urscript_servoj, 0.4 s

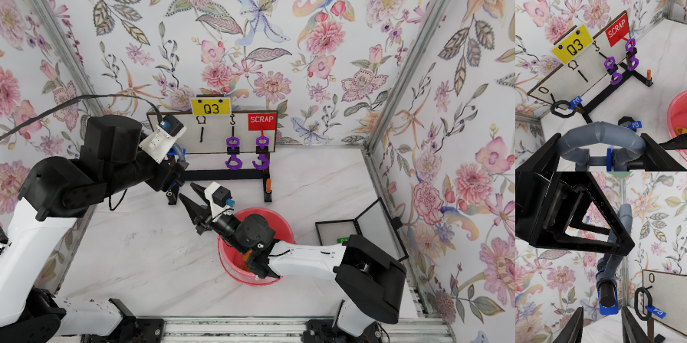R joints 62 92 49 64 6 1, 238 104 357, 53 77 36, 84 -55 -5, 35. L joints -38 78 112 -68 -14 15, 284 137 439, 79 -29 -54, -52 -78 -35, 75. Camera -130 -55 880, 64 0 -77, 0 -100 1
servoj([1.0758, 1.6028, 0.8600, 1.1221, 0.0963, 0.0130]) # right
rq_move(159) # right
servoj([-0.6545, 1.3568, 1.9461, -1.1872, -0.2455, 0.2590]) # left
rq_move(52) # left

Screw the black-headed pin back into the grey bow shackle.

servoj([1.0433, 1.6301, 0.9441, 1.0421, 0.0547, 0.0306]) # right
rq_move(157) # right
servoj([-0.6545, 1.3577, 1.9467, -1.1872, -0.2455, 0.2591]) # left
rq_move(165) # left
